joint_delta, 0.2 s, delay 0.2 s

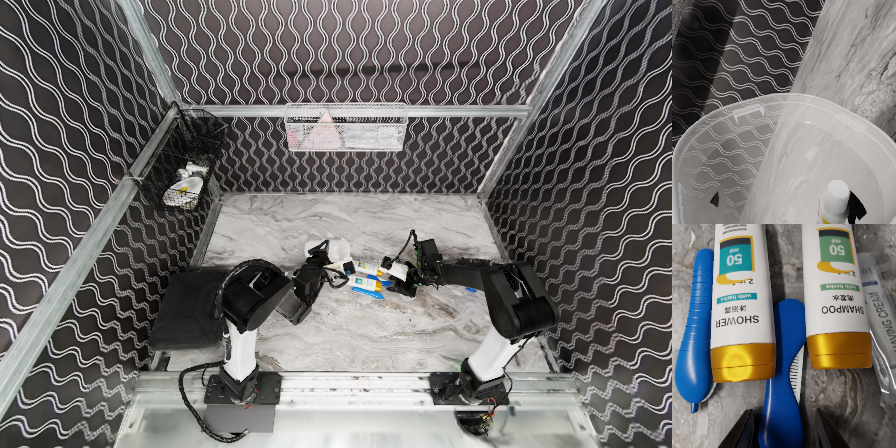R joints 15 100 46 -12 -30 -49, 316 -133 14, 21 57 -79, 94 -34 1, 38. L joints -36 111 31 71 -15 61, 388 75 97, 92 -36 -16, -29 -37 -88, 76. Camera -126 58 886, 63 0 -78, 0 -100 0

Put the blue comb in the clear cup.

R498505501497500495494 L500500500500500500493
